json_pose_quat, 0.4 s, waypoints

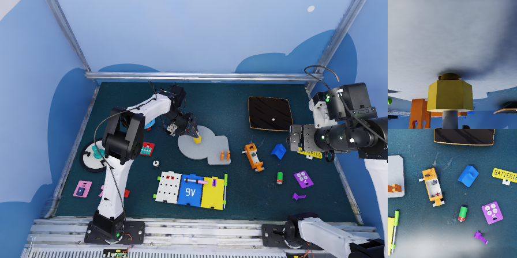R 201 -279 332, 49 0 -87, -1 -100 -1, 93. L 388 31 62, -15 -62 -77, 97 -23 0, 12. Camera -123 27 847, 57 2 -82, 2 -100 0
{"right": {"position": [0.201, -0.279, 0.332], "rotation": [0.002, -0.967, 0.003, -0.255], "gripper": 0.093}, "left": {"position": [0.388, 0.031, 0.062], "rotation": [0.212, 0.739, 0.581, -0.266], "gripper": 0.012}}

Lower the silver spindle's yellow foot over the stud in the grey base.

{"right": {"position": [0.201, -0.279, 0.333], "rotation": [0.002, -0.967, 0.004, -0.256]}, "left": {"position": [0.387, 0.031, 0.057], "rotation": [0.206, 0.742, 0.580, -0.267], "gripper": 0.008}}
